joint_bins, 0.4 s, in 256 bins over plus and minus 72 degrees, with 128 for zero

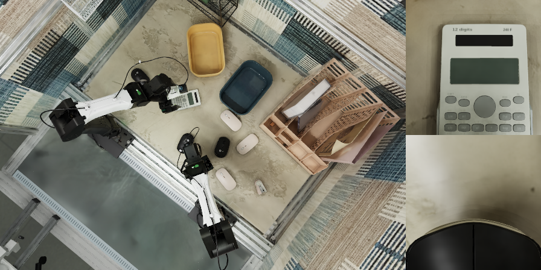R joints 59 84 47 -54 1 -7, 118 -115 48, 0 -1 -100, 91 -41 0, 61. L joints -21 79 44 -23 10 16, 299 158 81, 41 -34 -85, -64 -77 0, 93. Camera 202 -97 1187, 3 5 -100, 62 -79 -2

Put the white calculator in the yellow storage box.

128 127 130 126 128 127 125 128 128 128 128 128 128 255
